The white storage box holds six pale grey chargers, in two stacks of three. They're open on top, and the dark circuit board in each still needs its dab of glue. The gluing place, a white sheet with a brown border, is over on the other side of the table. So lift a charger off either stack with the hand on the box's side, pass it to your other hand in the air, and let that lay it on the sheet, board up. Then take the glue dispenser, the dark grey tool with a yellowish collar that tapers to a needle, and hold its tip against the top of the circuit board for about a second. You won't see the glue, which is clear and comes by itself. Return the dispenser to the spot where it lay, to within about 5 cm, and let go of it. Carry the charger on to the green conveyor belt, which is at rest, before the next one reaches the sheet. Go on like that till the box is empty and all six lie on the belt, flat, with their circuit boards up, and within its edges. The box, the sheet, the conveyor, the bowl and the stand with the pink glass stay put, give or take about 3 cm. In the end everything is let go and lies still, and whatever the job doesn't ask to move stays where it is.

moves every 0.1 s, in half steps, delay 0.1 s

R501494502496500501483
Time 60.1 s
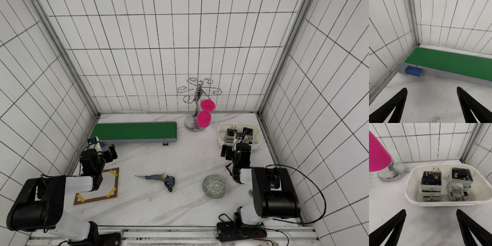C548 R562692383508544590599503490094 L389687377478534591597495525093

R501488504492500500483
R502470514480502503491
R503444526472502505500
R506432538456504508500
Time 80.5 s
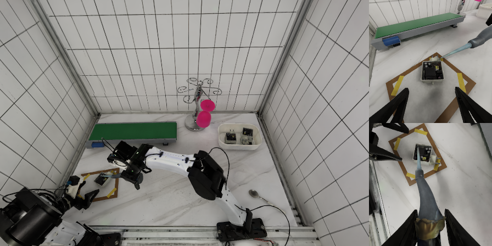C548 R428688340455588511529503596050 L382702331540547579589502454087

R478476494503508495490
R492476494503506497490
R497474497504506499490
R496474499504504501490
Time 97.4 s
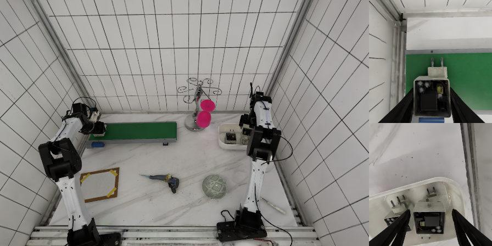C548 R590695412505599515594501466077 L367694413498587549600501502066

R495512497 L501512498
R495502497498498501495 L501500498502500501500
R495502497498498501495 L501486498504500501500
R496502499499498502492 L501466498509500502500
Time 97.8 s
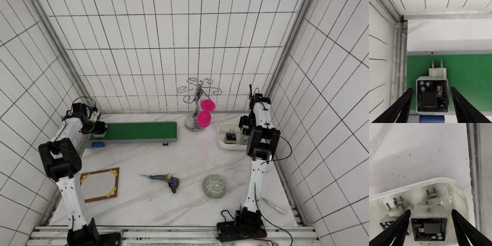C548 R590698412504599513594501466076 L367694413498587549600501502072

R496502499501498502495 L501440498511500503500
R496502499501498502474 L524414483521504503500
R496502499500498500476 L547386467530506504500
R498502499500498500487 L590394443537510500505
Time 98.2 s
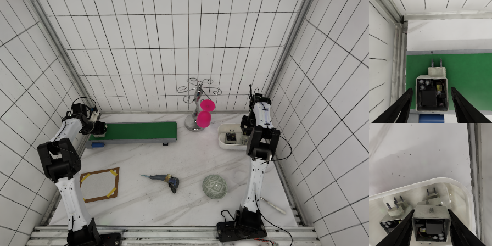C548 R590698412504599513594501466058 L368693411498586551600502502072

R498502499500498500487 L619408441543514499505
R499488498502500499487 L636436436545518496500
R499476498506500498490 L639454438544518494500
R499456498510500497490 L635460439544516492500
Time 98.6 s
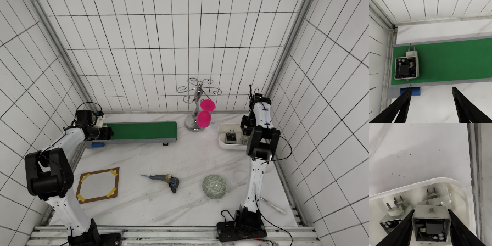C548 R590698412504599514594501466059 L387686397502579561600502494076

R500436500514500496490 L631454440545514492500
R491412475515500496490 L629448440547514491500
R485390452519502495490 L627450439547512491500
R467398409515504496490 L625454435547510491500
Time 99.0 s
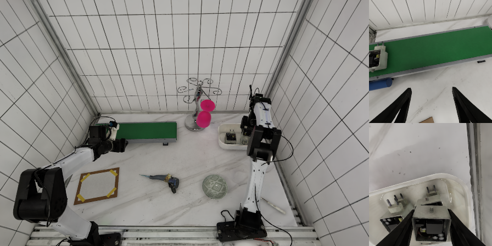C548 R589696408504599513594501467059 L411686383514570570598499482076

R458416391514508496490 L623458434545510490500
R436446385510510497490 L621458432544508488500
R418468394506510498490 L617458433544506488500
R392476415506510498490 L617458433544504488500
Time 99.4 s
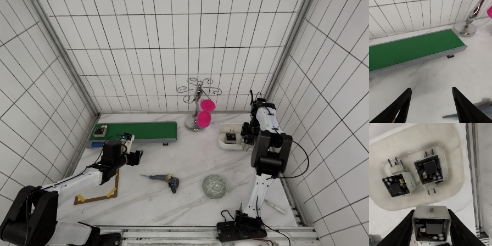C548 R581687386503599512594501465059 L434686369525558578595500470076

R379476429506510498490 L614460432542502487500
R367476451510512497490 L603458437541500485500
R360478463510514497490 L594458442539498483500
R354482481510516497490 L571462456535494484500
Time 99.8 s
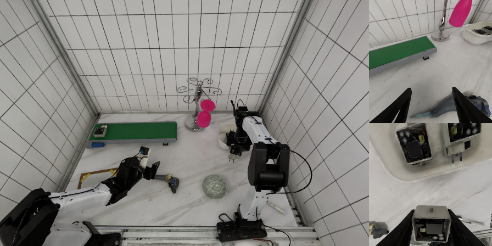C548 R559687373502600509594501467059 L457685355536544582591502459076

R353486494510518497490 L555472465527492486500
R355486500510520497490 L527478478522490488500
R355490506508520498490 L513478486518490489500
R352490511507520496490 L499482496512490493500
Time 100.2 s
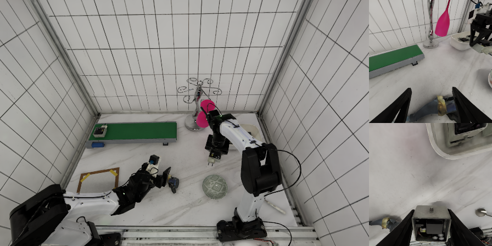C548 R533687369503599510595501468059 L469683348540533585590503457076

R351490509507520496490 L492486500509490494500
R352490505507518496490 L488492501505492497500
R355490502505518497490 L487494499503494497500
R370490502505518497490 L489496499
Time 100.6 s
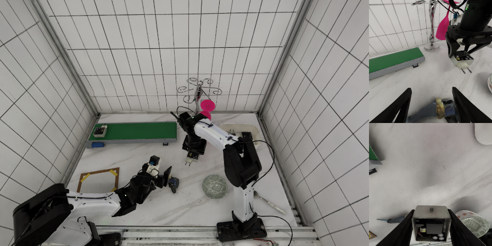C548 R506688370503599512595501468059 L470681348538530587591503459076

R382490501503518495490 L491496498
R408490498503516495490 L493496498
R429490498502514493490 L495496497
R459488494502512493490 L496496499
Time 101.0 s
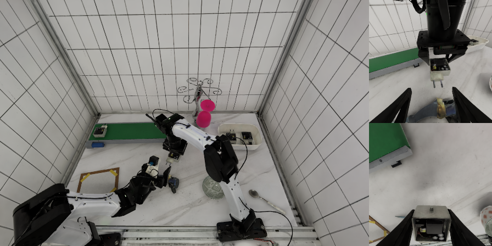C548 R484689371502599513594503465059 L469682348537530588592503461076

R476488496502510493490 L498494499
R495488497502510493490 L500494500
R502488499504508493490 L500492500
R504488501504506493490 L500494500
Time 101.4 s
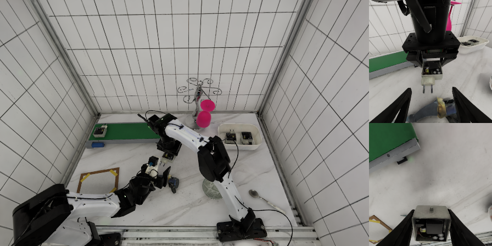C548 R479689370503599512593502463059 L469682348537529588592503461076

R504488501505504495490
R501488504505504495490
R501488502505504495490
R501490502505504497490
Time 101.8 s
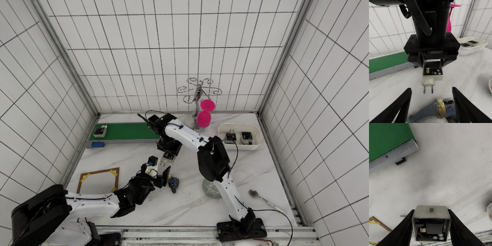C548 R479689370504599512592501462059 L469681348537528589592503461076

R502496499
R504498499
R504498501
hold
